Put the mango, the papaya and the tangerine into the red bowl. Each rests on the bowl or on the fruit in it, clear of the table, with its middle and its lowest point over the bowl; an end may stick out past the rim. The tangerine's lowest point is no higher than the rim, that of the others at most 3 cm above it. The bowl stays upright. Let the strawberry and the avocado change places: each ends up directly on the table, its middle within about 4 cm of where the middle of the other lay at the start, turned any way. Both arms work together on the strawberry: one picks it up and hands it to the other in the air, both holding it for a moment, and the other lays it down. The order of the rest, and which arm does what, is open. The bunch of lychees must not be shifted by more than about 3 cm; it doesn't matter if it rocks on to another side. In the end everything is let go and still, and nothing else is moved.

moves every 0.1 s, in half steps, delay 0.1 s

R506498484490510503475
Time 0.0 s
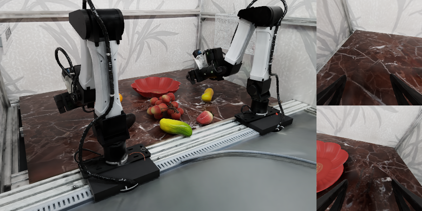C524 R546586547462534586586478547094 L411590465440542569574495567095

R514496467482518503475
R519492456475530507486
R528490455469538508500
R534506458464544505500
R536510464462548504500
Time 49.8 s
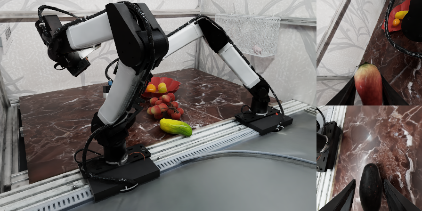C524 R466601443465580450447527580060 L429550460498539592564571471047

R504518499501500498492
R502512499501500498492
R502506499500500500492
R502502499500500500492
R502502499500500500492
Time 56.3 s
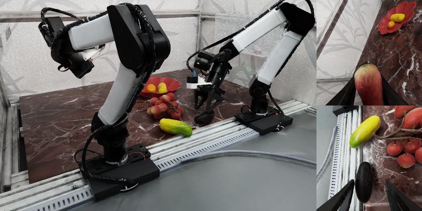C524 R541595458460580456455524586067 L434553459503543590565568466047

R494446524495520495500 L548582471469506477500
R489452530495526495500 L551586468467506476500
R483454538495532495500 L555594467462508473500
R479452545495534497500 L563608463456510468500
R474450544498532499500 L565612458451510465500
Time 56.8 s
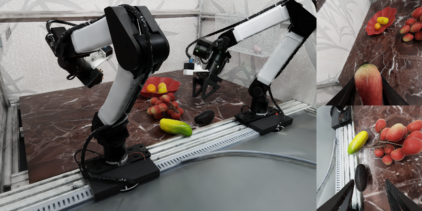C524 R537584466454580462469526592067 L444565456517555582570551451047

R483466529499522498500 L567612455451510465500
R491482515499514496500 L566610453452510467500
R498492507499508496500 L566610452454512467500
R497494505499506498500 L565606450454512469500
R495494505 L561600451457510472500
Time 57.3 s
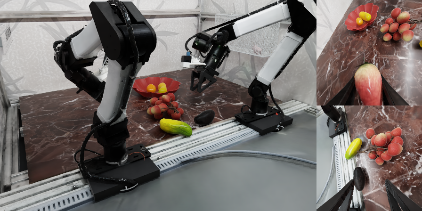C524 R536580469451580465476527593067 L453580452533567567573527437047

R493492506 L562594453462510475500
R493492506 L547570459471506483500
R495494503 L540562465476504486500
L534556470479504489500
L532554471479502489500
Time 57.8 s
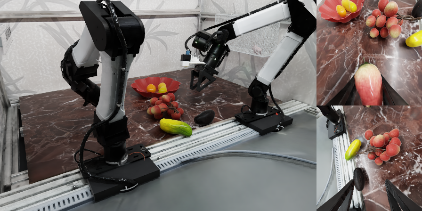C524 R535579470451580466478526594067 L461592448544571555571509430047

L529552470481500491500
L526546472486500493500
L526544472486500493500
L524540473486500493500
L522538475486500493500
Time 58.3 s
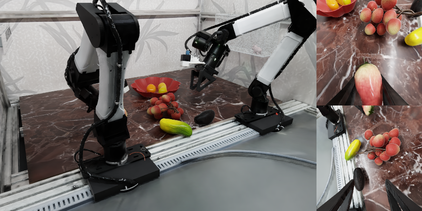C524 R535580470451580466479526594067 L464598447547572551570504429047

L522538475486500495500
L524538473486500495500
L524538473486498495500
L520534474486498495500
L518528475486498495500
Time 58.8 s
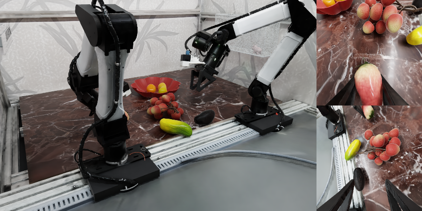C524 R535580470451580466479526594067 L465601447547572551570504429047

L516524473486498495500
L515522471486498495500
L517522471486500495500
L517522471486500495500
L514518476488500495500
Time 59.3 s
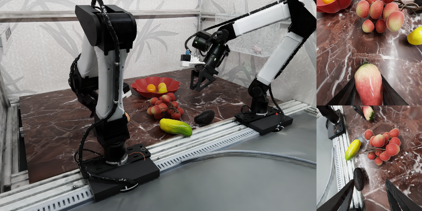C524 R535580470451580466479526594067 L466602447547572550571503429047

L510512483491500496500
L507506488493500496500
L506504490
L505502495
L503502497
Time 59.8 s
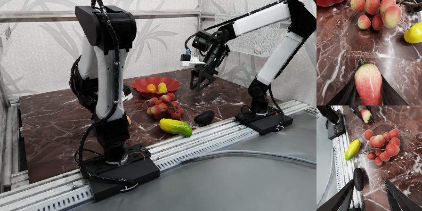C524 R535579470450580466478526594067 L467604444548574547571499429047

hold
hold
hold
hold
L500498500502500501522
L500500500502500499522
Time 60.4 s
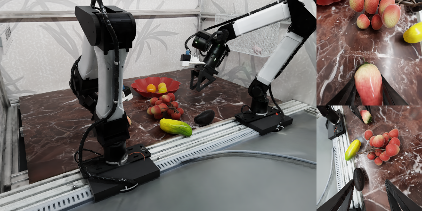C524 R535579470450580466478526594067 L468604444549574547571498429051

L499498502502500501513
L497496505
L497496505
L497496505
R493506483502506499500 L490480501
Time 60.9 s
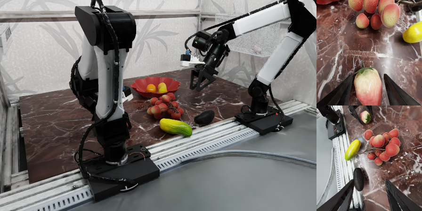C524 R535579470450580466478526594067 L468605443549574546571498429068

R488512464504512499500 L482462496
R479516445510524497500 L480434493
R471516444513536501500 L478414494
R470508473511536503500 L490432492
R465508484513544503500 L508434483497504495500
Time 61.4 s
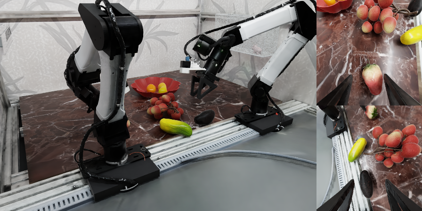C524 R534583458452583470481523595067 L464595444546574549571502430068

R460508484516550504500 L522430475494504491500
R463506479514542505500 L518430481497502495500
R464516472516550504500 L520432480
R458516474518558506500 L526442474497500495500
R456516460520558507500 L522458480494500493500
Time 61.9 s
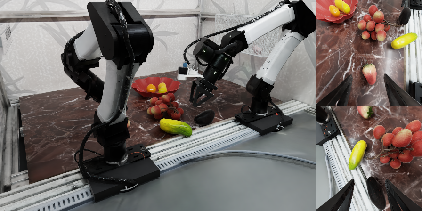C524 R531589448451587489501513599067 L466583441547574548571501429068

R451506463520560511500 L513470488497500495500
R447484487513550519500 L507484494497500495500
R449478489510546522500 L503488497
R457482487509540520500 L501488502
R461484485510532516500 L501488502
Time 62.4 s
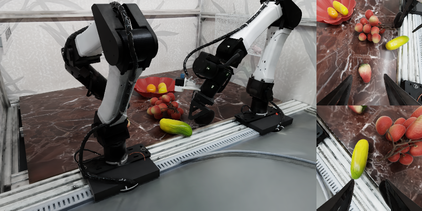C524 R528593441451587507521504598067 L468581439548574547571499429068

R467488484509526512500 L499490504
R471486491507524513500 L499492502
R475488492509522510500 L501496502
R482490494508518508500
R483490498508516508500
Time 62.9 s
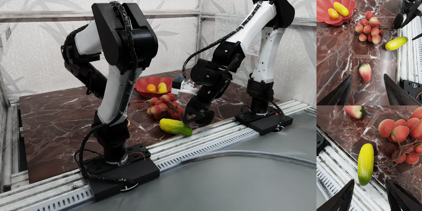C524 R524594435450585515533502595067 L468580439548574547571499429068

R483490498508514508500
R482490496510512506500
R480490495510512506500
R484488500508510506500
R487488506508508506500
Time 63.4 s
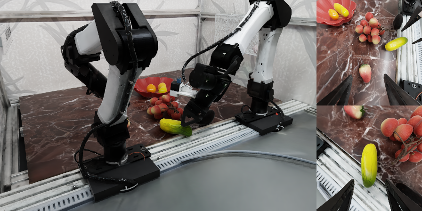C524 R522595433451585519537501593067 L468580439549574547571499429068

R490486509508508506500
R490486509508506506500
R489486507508506506500
R489488507508504506500
R491490506507504504500
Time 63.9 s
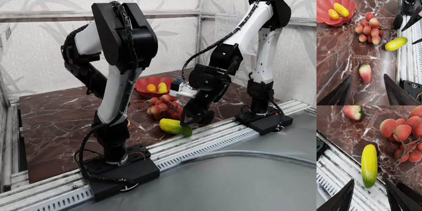C524 R522594433450584520539501592067 L468580439549574547571499429068

R495494505505502503500
R497496505
R501498502
hold
hold
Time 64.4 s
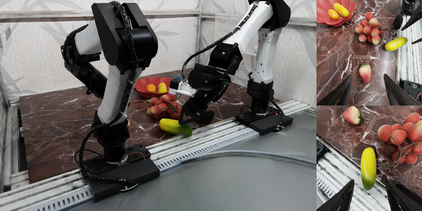C524 R521593434449583523540499592067 L468580439549574547571499429068

hold
R494514500
R486528504
R479542506
R479546506
R486538508
R489534507
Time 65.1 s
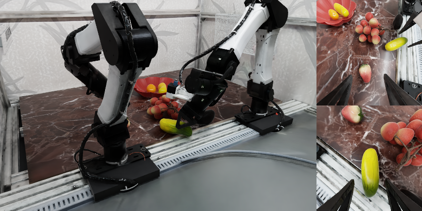C524 R518598434449583524540498592067 L468580439549574547571499429068

R491530504
R491532506
R496530507
R496528507
R498528507
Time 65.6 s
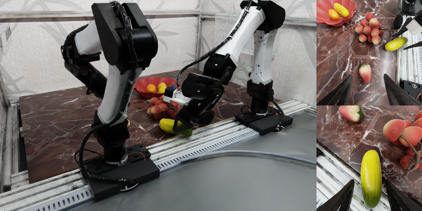C524 R516601434448582524540499592067 L468580439549574547571499429068

R498528507
R500528506
R502524506497498497495
R503522505497498497495
R505520505499498496492
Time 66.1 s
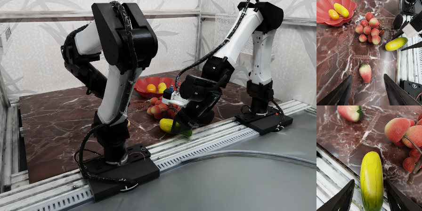C524 R515603435448582524540499592065 L468580439549574547571499429068

R505520505499498496492
R505520505498498494492
R505516505499498496492
R505514503499498496492
R504510501497498497492
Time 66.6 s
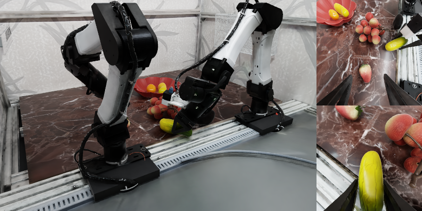C524 R515604435448582524540499592050 L468580439549574547571499429068

R502506499498498499492
R500502500498500501492
R502502499499500498492
R502502499499500498492
R502502499499500498495
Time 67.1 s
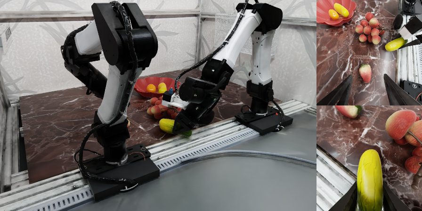C524 R515605435449583523540499592043 L468580439549574547571499429068

R503482495499500498506
R504462491
R501430487
R497400482498498499500
R482368494496498501500
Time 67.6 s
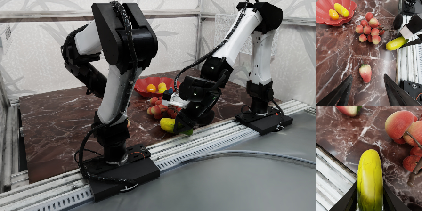C524 R516603435451584524539497592043 L468580439549574547571499429068

R477354508
R478376535499496496500
R478402559502496493500
R483432575504494491500
R483444575504492491500
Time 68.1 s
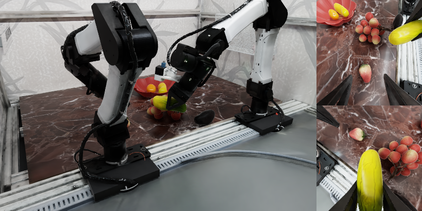C524 R509582439451585521540501592043 L468580439549574547571499429068

R482448573500488494500
R478448572499488498500
R476452573498488501500
R473454571499486502500
R473458569497486503500
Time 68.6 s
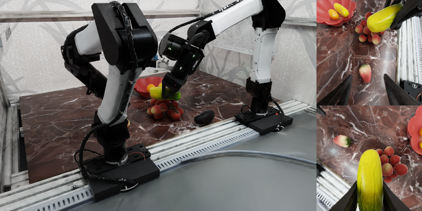C524 R505580459459589520539497592043 L468580439549574547571499429068

R471460570497486503500
R471466572497486503500
R471472572499486502500
R473484571500486500500
R473490571499486498500
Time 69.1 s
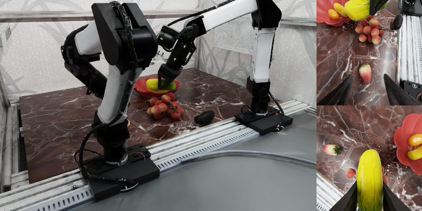C524 R502578474460590517537499593043 L468580439549574547571499429068

R471490572500486500500
R472490574498486501500
R474492573498486501500
R474494573500486500500
R475498571500486500500
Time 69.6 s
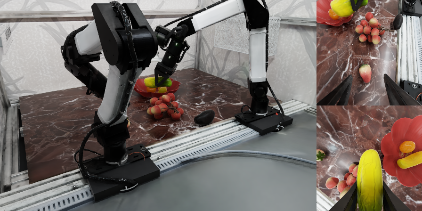C524 R499581491463592514534500594043 L468580439549574547571499429068

R475502571500488500500
R477506570500488500500
R478510572500488500500
R478514566500488500500
R477516560501490502500
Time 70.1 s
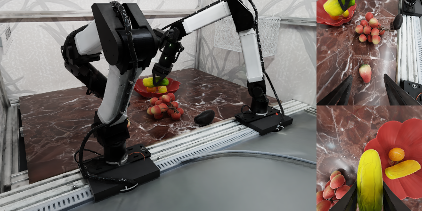C524 R497586508465593512531500595043 L468580439549574547571499429068

R481506536501490504500
R479506528502492506500
R474502526502492508500
R472500526502494508500
R475504523502496508500
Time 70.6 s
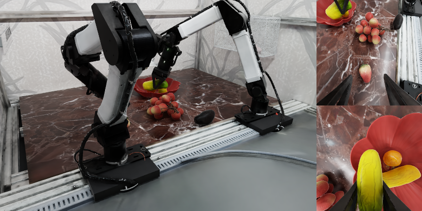C524 R497593515468594509528500596043 L468580439549574547571499429068

R475502517502496508500
R474500513503498510500
R478498510502498508500
R480500509502498508500
R484502508502498506500
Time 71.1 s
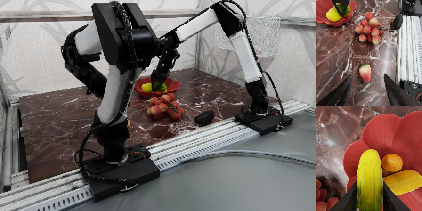C524 R495596517467594509527500596043 L468580439549574547571499429068

R485506506
R486508504
R488506503
R490502501
R492500500
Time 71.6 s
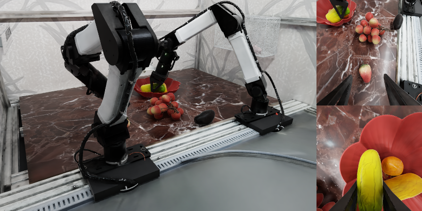C524 R494598518466593510527500596043 L468580439549574547571499429068

R494498500
R494498500
R494498500
R496498499
R496498499
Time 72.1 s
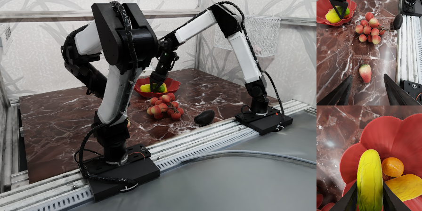C524 R493598518465593509527500596043 L468580439549574547571499429068

hold
hold
R498498501500500500517
R498498501500500500517
R498498501501500502511
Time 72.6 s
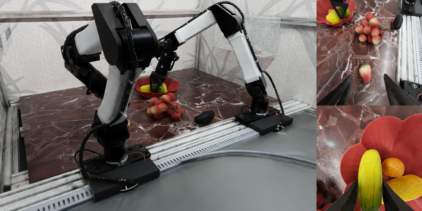C524 R493598518465593509527501596053 L468580439549574547571499429068

hold
hold
hold
R504480499
R508462500
R514432496
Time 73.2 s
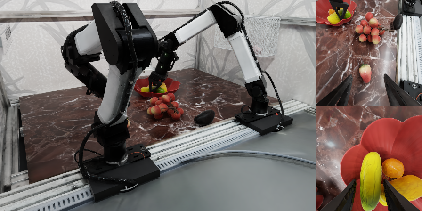C524 R493598518464593509527501596059 L468580439549574547571499429068

R516404498
R516372498
R520356497
R523370492502500501500
R528394488
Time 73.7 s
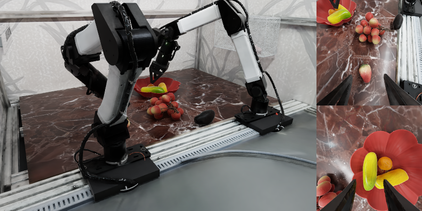C524 R494584519463593510527501596059 L468580439549574547571499429068

R528434488
R526460489
R520472491
R513470494
R510468497
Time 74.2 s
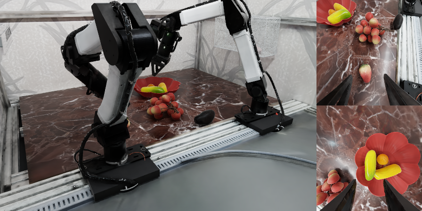C524 R496577517466594508526501596059 L468580439549574547571499429068

R506468500
R502474501
R499486502
hold
R501506502
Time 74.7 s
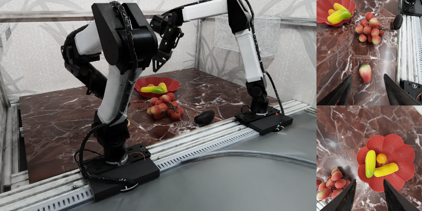C524 R497572517464593509526501596059 L468580439549574547571499429068

R501506502
R501506502
R499506502
R499506502
R498506501
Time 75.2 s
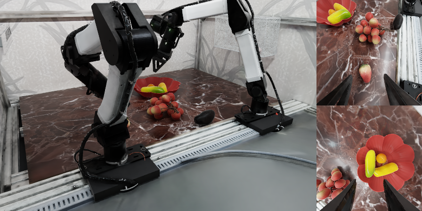C524 R497572517464593510526500596059 L468580439549574547571499429068

R498506501
R498504501
R498504501
R498504501
R498504501
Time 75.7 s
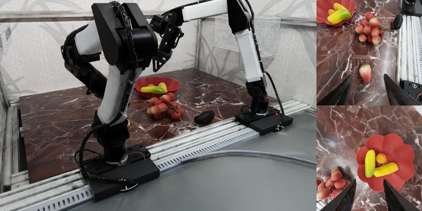C524 R497572517464593510526500596059 L468580439549574547571499429068

R498504501
R500504500
R498504501
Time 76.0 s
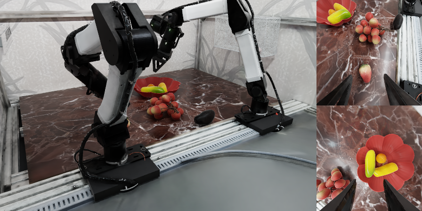C524 R497572517464593510526500596059 L468580439549574547571499429068

R500504500
R500504500
R500504500
done
